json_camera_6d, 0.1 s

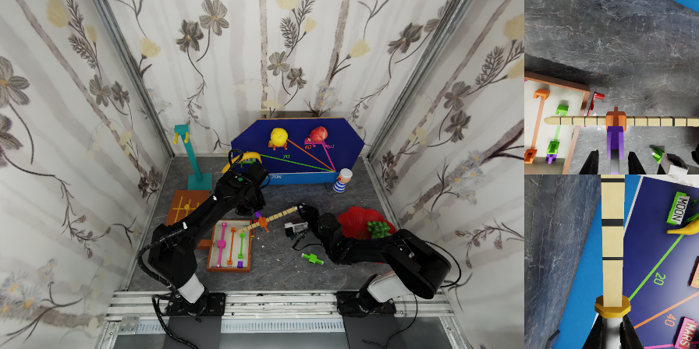R 160 136 894, -42 -53 73, -30 -68 -67, 14. L -28 132 826, 17 43 89, 93 -36 -1, 26. Camera 912, 1 -63 -78
{"right": {"position": [0.160, 0.136, 0.894], "rotation": [-0.856, 0.501, -0.130, -0.299, -0.684, -0.666], "gripper": 0.014}, "left": {"position": [-0.028, 0.132, 0.826], "rotation": [-0.310, -0.832, 0.461, 0.935, -0.355, -0.013], "gripper": 0.026}}

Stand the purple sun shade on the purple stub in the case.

{"right": {"position": [0.160, 0.136, 0.894], "rotation": [-0.856, 0.501, -0.130, -0.299, -0.684, -0.666], "gripper": 0.000}, "left": {"position": [-0.026, 0.136, 0.837], "rotation": [-0.330, -0.830, 0.450, 0.931, -0.366, 0.009], "gripper": 0.025}}
